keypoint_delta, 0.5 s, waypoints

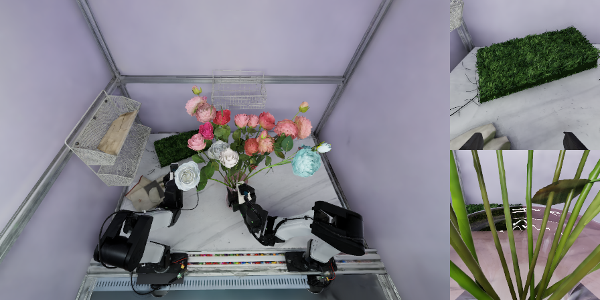R 53 725 383, -36 8 93, 93 -4 36, 68. L -228 771 477, -17 27 95, 98 10 15, 66. Camera 888, 0 78 63, 100 -1 0

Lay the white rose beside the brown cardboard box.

R481482520617482547547486485 L559434424533444494591460530
